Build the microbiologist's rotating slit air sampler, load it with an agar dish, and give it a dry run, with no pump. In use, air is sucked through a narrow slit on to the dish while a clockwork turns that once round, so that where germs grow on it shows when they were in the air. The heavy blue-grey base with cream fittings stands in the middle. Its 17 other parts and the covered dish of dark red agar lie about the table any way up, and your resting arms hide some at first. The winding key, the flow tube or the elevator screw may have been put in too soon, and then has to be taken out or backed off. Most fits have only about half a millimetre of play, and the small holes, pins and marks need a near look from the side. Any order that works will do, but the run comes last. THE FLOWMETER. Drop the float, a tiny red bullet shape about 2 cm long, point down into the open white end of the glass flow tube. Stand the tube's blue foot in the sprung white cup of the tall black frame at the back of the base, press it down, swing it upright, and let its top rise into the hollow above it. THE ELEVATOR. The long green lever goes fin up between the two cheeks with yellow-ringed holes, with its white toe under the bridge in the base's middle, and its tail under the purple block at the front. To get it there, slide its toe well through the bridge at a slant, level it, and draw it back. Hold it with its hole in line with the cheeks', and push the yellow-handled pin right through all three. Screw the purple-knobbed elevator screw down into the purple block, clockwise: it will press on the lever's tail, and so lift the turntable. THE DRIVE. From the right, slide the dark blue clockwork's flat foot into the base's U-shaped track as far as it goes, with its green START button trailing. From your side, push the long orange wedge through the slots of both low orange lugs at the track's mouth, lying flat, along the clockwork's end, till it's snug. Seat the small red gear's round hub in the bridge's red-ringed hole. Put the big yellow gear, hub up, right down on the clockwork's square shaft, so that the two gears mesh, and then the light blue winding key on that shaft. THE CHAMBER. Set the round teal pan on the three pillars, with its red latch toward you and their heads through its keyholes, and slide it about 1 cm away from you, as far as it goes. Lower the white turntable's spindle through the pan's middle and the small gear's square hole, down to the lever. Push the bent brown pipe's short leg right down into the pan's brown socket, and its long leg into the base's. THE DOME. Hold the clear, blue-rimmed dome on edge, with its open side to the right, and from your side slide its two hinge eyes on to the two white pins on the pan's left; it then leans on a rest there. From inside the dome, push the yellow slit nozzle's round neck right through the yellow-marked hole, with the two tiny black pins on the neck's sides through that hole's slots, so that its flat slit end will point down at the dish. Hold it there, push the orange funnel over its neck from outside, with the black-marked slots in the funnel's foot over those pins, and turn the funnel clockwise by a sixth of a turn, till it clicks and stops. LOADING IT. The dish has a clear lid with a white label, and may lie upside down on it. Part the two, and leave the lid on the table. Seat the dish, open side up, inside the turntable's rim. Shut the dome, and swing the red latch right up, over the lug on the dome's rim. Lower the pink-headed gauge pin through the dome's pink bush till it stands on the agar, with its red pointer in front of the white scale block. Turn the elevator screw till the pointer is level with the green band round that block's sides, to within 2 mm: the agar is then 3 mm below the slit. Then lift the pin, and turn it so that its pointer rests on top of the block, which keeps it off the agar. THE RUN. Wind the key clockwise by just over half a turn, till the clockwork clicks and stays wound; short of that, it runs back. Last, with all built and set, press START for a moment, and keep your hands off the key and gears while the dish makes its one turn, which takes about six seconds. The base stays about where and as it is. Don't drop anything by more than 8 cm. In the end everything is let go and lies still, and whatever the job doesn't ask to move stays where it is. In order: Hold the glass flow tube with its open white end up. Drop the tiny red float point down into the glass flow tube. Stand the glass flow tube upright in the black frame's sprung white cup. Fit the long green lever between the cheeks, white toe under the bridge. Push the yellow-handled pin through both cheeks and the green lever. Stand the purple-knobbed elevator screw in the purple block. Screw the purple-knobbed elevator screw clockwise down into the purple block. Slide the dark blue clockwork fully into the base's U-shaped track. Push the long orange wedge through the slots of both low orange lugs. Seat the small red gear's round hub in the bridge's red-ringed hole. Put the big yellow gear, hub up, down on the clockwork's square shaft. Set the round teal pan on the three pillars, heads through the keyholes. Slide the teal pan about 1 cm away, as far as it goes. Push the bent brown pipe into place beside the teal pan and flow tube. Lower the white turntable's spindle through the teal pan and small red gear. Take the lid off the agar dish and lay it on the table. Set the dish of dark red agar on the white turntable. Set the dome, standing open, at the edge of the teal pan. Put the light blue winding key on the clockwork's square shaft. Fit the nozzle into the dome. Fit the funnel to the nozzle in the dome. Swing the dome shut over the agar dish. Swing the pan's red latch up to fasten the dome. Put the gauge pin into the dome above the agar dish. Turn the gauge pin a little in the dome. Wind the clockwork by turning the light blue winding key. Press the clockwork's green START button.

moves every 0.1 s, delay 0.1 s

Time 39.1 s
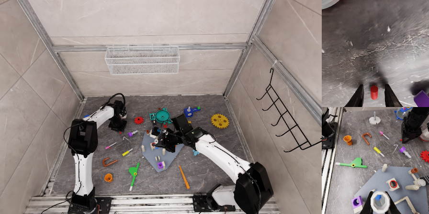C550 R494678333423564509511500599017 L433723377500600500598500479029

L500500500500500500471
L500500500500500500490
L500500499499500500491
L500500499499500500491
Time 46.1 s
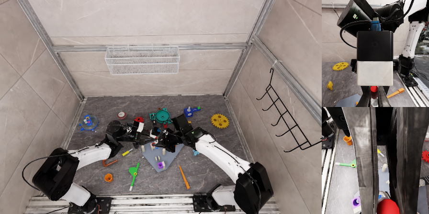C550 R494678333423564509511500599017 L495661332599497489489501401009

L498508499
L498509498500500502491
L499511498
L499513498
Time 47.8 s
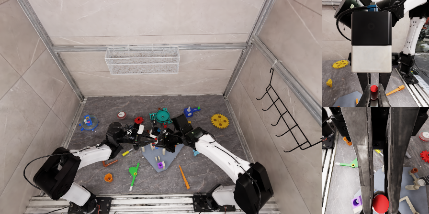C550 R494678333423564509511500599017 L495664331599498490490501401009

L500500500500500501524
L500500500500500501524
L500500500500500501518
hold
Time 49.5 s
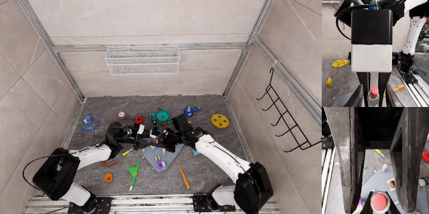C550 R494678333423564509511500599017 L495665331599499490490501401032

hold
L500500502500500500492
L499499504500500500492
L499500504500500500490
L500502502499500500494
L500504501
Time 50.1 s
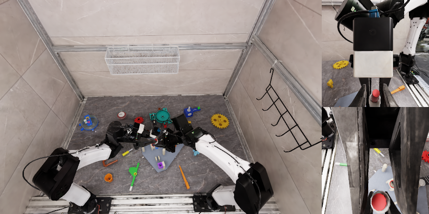C550 R494678333423564509511500599017 L495663332599498490490502401021

L500504501
L500504501
L500504500
L500504500
L500504501
L500504500
L500504501
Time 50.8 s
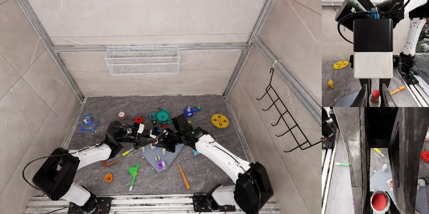C550 R494678333423564509511500599017 L495663332599498490490502401020

L500505501
L500504500499500501494
L500503500500500500494
hold
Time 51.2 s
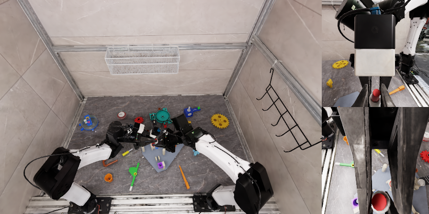C550 R494678333424564509511500599017 L495664332599498489489501401016

hold
L499502500
hold
hold
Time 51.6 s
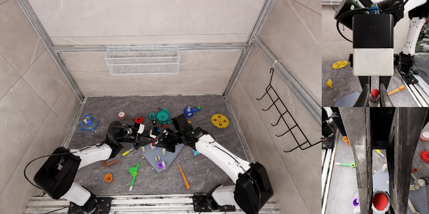C550 R494678333424564509511500599017 L495664332599498489489501401014

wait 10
L501496500
L502492500
L503488499
L503484499
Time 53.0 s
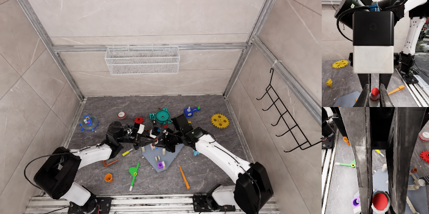C550 R494678333424564509511500599017 L495665332599498489489501401014

L503483499
L503482498
L502485497
L502486497
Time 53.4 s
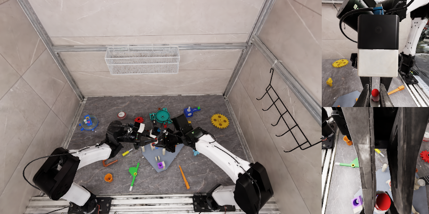C550 R494678333424564509511500599017 L495664332600499490490499400014

L502486497
L502486497
L502488497
L501493498
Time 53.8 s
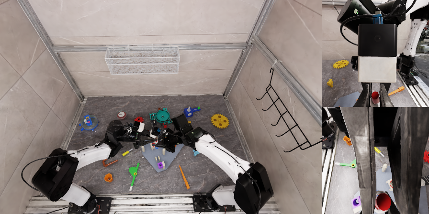C550 R494678333424564509511500599017 L495662332600498490490501400014

L501498499
hold
hold
hold
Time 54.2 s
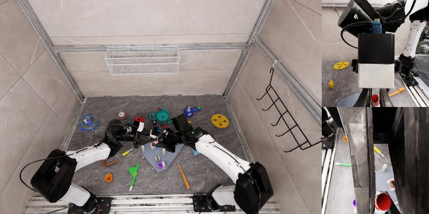C550 R494678333424564509511500599017 L495661332600498490490501400014

L500500500500501500486
L500500500500500500486
hold
hold
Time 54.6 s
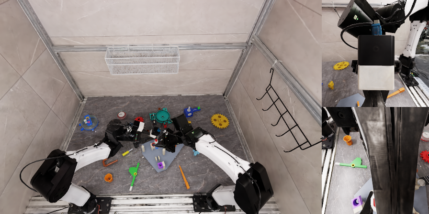C550 R494678333424564509511500599017 L495660332599498490490501400000

L500503500
L500505500
L500507500
L500509500
L500511500
L500514500
L500517500
L500519500
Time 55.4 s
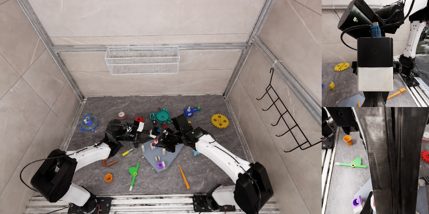C550 R494678333424564509511500599017 L495660332599497490490503401000

L499517500
L499514500
L499513500
L499513500
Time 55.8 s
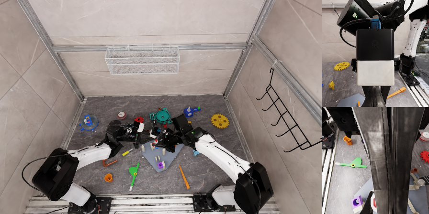C550 R494678333424564509511500599017 L495661332599497490490503401000

L500513500
L500511500
L500510500497501502500
L500509500497500502500
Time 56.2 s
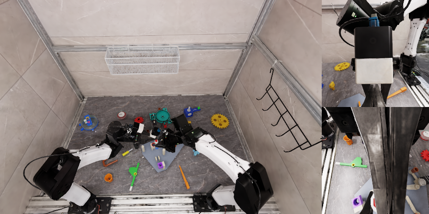C550 R494678332424564508511500599017 L495662332599497490490504401000

L500509499496501502500
R499497500 L500508499497500502500
R499497501 L500507500497500502500
R499496501 L500506500497500502500
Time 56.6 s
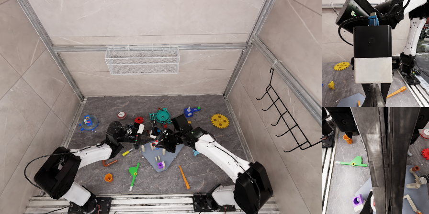C550 R494679332425565508512501599017 L495663332599497490490504401000

R498496501 L500505500497500502500
R498496501 L500500500500500500500
R498496501 L500500500
R498496501
R498496501
R498496501 L500501499
R498497501 L500502499
R498496501 L500502498
R498496501 L500502498
R498496501 L500502497
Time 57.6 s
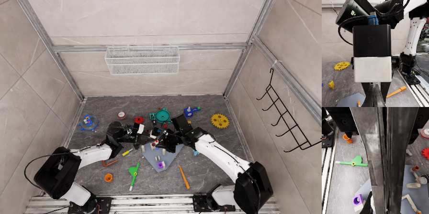C550 R494679332425565508512501599017 L495663332599497490490504401000

R499496501 L500503496
R499496501 L501503497
R499496500 L502503497
R498497500 L503503498
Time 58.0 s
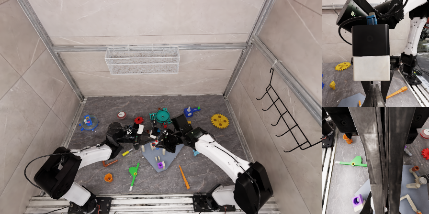C550 R494679332425565508512501599017 L495663332600496491491505401000

R498497500 L503503498
R499497500 L503504499
R499497500 L502504500
R499497500 L501503500
R499496500 L499503499
R499497500 L498503499
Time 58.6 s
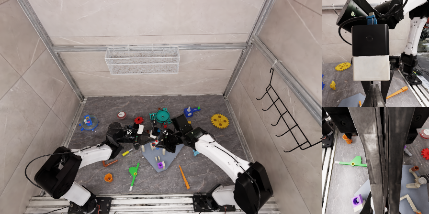C550 R494679333425565509512501599017 L495663332600496491491506401000

R499497500 L498503498
R499497500 L500503497
R499497499 L502504496498501501500
R499497499 L501504497498501502500
R499498500 L501504498
R499498500 L501504498497501502500
R499498499 L501504498497501502500
R499498500 L501504498497501502500
R499498500 L501504498497501502500
R499498500 L501504498497501502500
R499498500 L501504498497501502500
R500498500 L501504498497501502500
R500498500 L501504498497501502500
R499498500 L501500498497501502500
R499498500 L501497498497501502500
R500498500 L501496498497501502500
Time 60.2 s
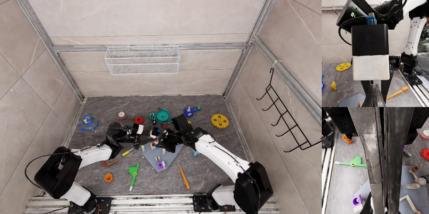C550 R494679333424565509512500599017 L495663332600496491491506401000

L501494498
L501495499
L501497499
L501497499499501501526
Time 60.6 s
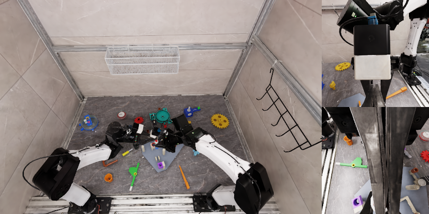C550 R494678332423564509511500599017 L495662332600497491491505401000

L501497499499501501526
L501498498499501501518
R505510500498503495490 L501493498
R506519498496503493490 L501490497504501498500
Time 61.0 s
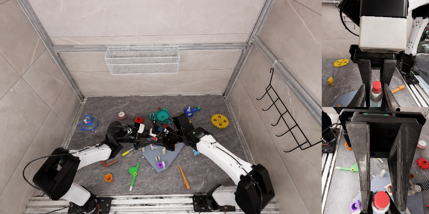C550 R492674333420559510509497600017 L495665332600499491491500400025

R506518498496503493490 L501490497503501498500
R506518498496503493490 L501490498503501498500
R506517498496502494490 L501489498504501498500
R506516498496502495490 L501489498504501497500
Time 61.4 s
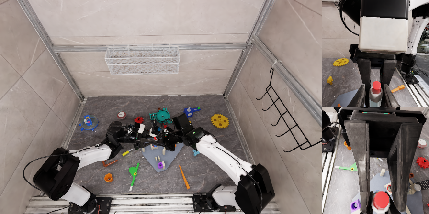C550 R492674333421560510510496599017 L495665332600500491491499400025

R505514498496502495490 L500489499504500497500
R505514498496501496490 L499490500504500497500
R504512498496501497490 L498491502504499498500
R503510498496501497490 L498492502503499498500
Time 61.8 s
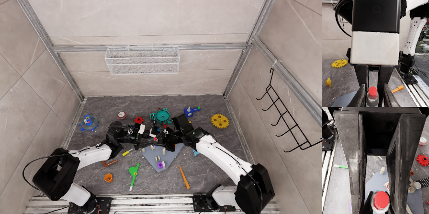C550 R493676333422562510511497599017 L495664331599499490490500401025

R503506499497501498490 L499495502
R502502500 L500499502
L500501502
L500502502
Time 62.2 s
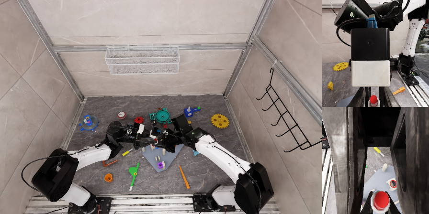C550 R494678332424564509511499599017 L495662331599497489490504401025

L500502501
L500502501
L500502501
L500502501
L500502501
L500502500
L500502500
L500502500
L500502500
L500502500
L500502500
hold
L501502500
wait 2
L500502501
L499502501
R500499501501500502490 L499502501
R499499501501500503490 L499503501
R498499501501500504490 L499504501
R498500501501500506490 L498504501499500501500
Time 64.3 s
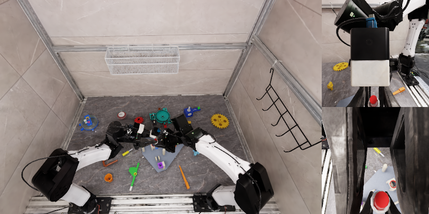C550 R493678332423563509511499599017 L495662331599497489490503401025

R498500500501500507490 L498504501
R498498500501500508490 L497504501499500501500
R497495500502500509490 L496505501499500501500
R497492501503500509490 L496506501498500502500
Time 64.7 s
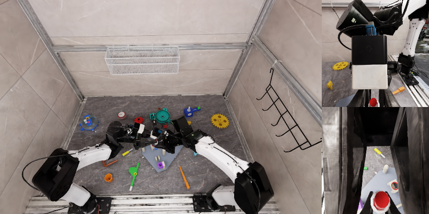C550 R493680332421560508512502599017 L495662331599498489489502401025

R497491501503500510490 L496506501
R497490501503500509490 L496506501
R497491500503500508490 L496505500
R498491500503500507490 L496504500
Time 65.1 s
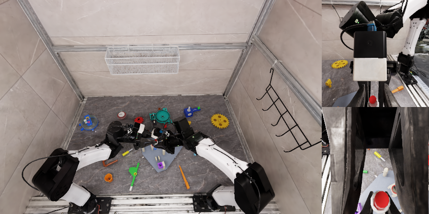C550 R492680333417555509512502599017 L495663331599499489489500401025

R499492500503500506490 L496504500
R499492500503500505490 L496504500
R500493500503500503490 L496504500
R500493500503500503490 L497504500
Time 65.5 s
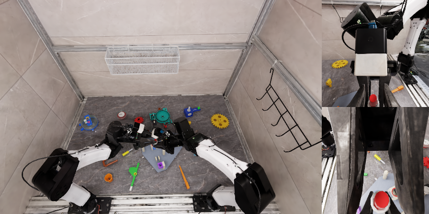C550 R492680333415552509512502599017 L495664332599499489489500401025

R501495500 L498502499
R501498500
hold
hold
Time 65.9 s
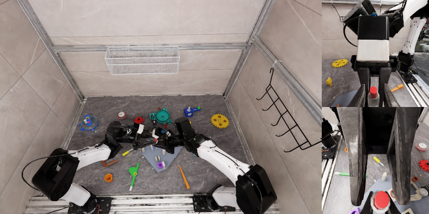C550 R492678333414549511512500599017 L494664331599499489489500401025

hold
hold
L500500500499500500481
L500500500499500500481
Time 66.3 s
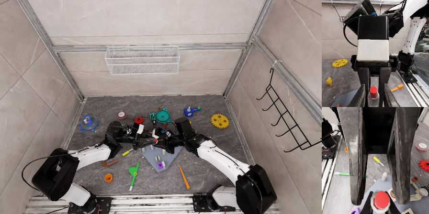C550 R492678333414549511512500599017 L494664331599499489489500401020

L500500500499500500491
hold
hold
hold
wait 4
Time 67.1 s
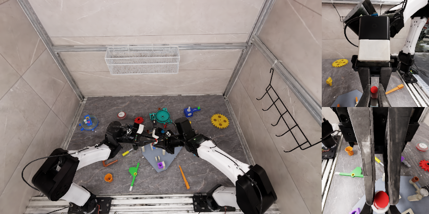C550 R492678333414549510512500599017 L494665332599499490490500401010

R500501500500500499490
R500501499500500498490
R500502499500500496490
R501502499499500495490
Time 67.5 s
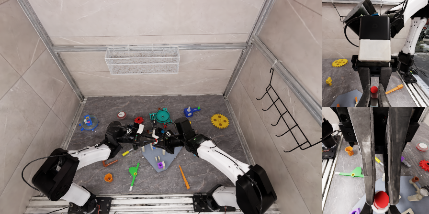C550 R492678333414549510512500599017 L494665332599499490490499401009

R502502500499500493490
R502502500499500491490
R503502500499500490490
R503504500499500489490
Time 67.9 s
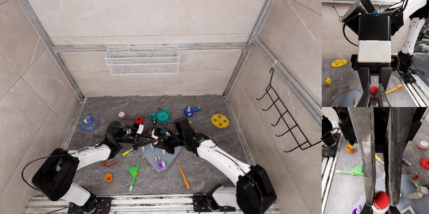C550 R492678332416553510512500599017 L494664331599499489489500401009

R503504500499500488490
R504505500498500488490
R504505501498500488490
R504505501498500489490
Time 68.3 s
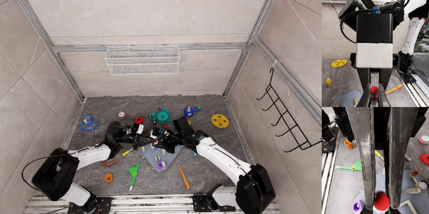C550 R493678332421560510512500599017 L494664331599499489489500401009

R504506500499500489490
R503506500499500490490
R503506500499500491490
R503506501499500493490
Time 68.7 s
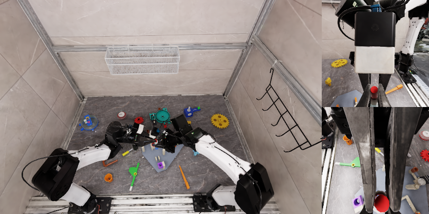C550 R493678332425565509512499599017 L494664331599499489489500401009

R503505501499500494490
R502505500499500495490
R501505500499500495490
R501505500499500496490
